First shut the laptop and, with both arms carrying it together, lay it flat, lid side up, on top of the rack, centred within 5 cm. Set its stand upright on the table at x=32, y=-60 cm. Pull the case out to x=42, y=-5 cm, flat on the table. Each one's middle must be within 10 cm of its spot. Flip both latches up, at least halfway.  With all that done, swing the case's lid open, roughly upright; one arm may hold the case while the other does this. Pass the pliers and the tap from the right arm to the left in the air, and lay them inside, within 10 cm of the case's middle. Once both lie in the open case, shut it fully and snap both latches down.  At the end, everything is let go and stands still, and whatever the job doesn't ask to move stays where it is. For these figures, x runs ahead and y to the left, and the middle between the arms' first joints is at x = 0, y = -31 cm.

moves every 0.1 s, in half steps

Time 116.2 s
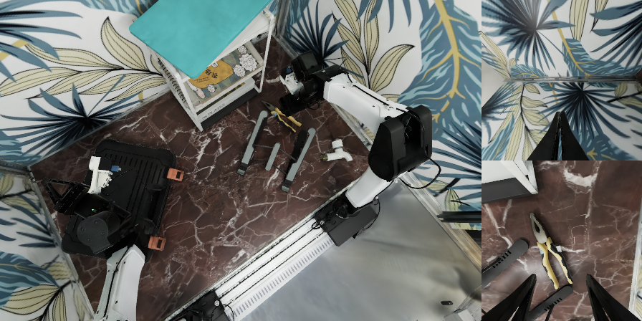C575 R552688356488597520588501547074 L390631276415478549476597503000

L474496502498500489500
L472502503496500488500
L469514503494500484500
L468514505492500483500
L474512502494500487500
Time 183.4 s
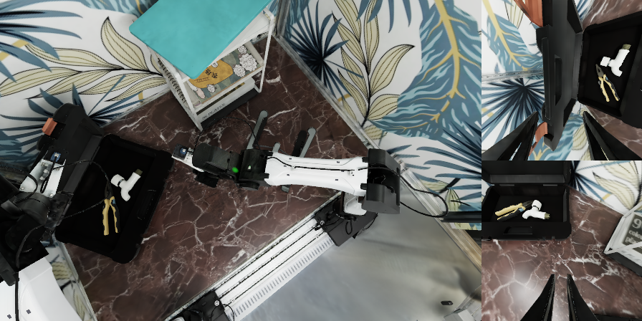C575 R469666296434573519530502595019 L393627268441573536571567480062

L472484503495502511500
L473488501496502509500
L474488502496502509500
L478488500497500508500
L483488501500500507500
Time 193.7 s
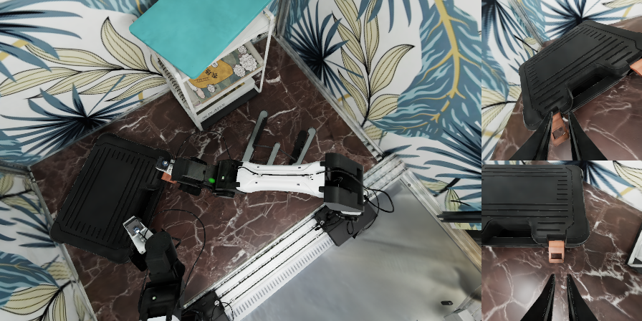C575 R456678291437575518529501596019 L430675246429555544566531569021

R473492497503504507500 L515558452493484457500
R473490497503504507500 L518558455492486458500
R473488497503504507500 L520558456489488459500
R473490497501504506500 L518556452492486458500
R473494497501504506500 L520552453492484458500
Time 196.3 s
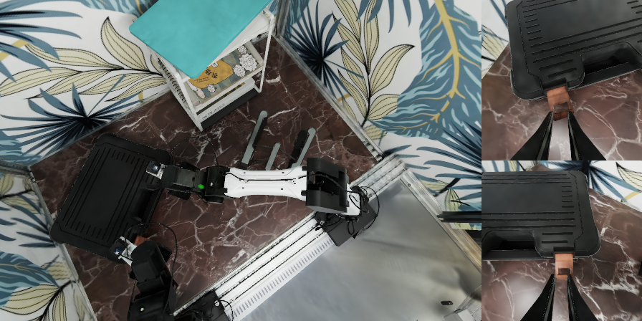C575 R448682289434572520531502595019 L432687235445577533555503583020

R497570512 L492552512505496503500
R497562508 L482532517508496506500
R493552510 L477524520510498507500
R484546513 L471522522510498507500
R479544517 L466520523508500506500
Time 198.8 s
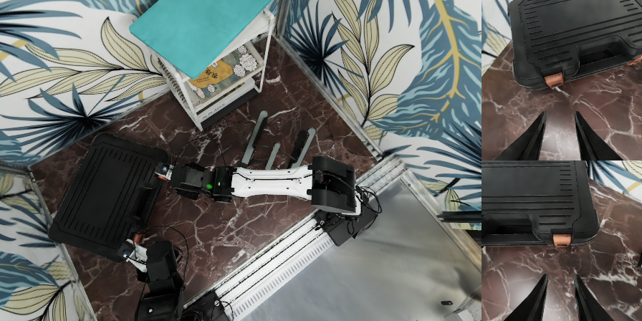C575 R454684289436574519530501595040 L437684235443575534554502584039

R499482502 L501496503
R499488502 L501498503
R499496502
hold
hold
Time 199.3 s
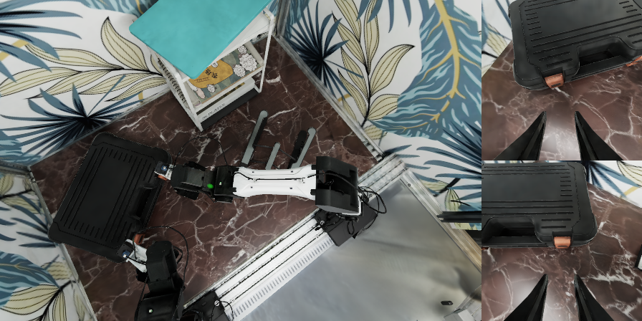C575 R454681289435573519530502595040 L437684235443575534554502584039

hold
hold
hold
hold
hold
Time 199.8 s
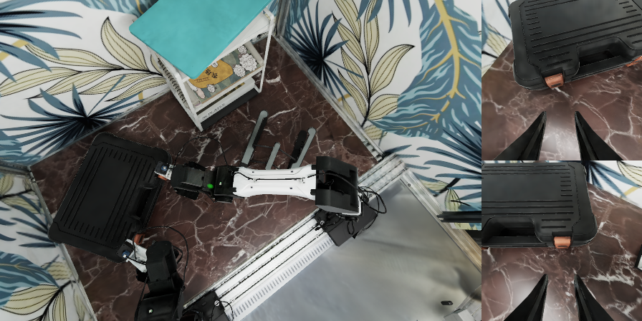C575 R454681289435573519530502595040 L437684235443575534554502584039

hold
hold
hold
hold
hold
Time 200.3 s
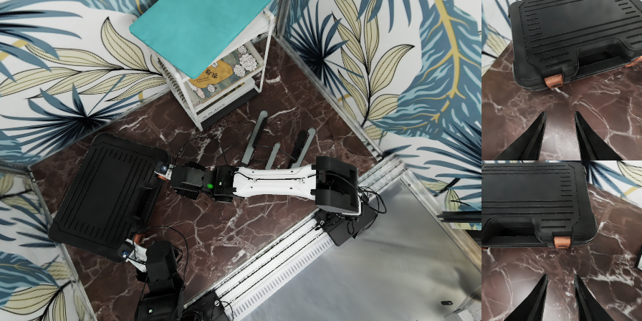C575 R454681289435573519530502596040 L437683235443575535554501584039

done
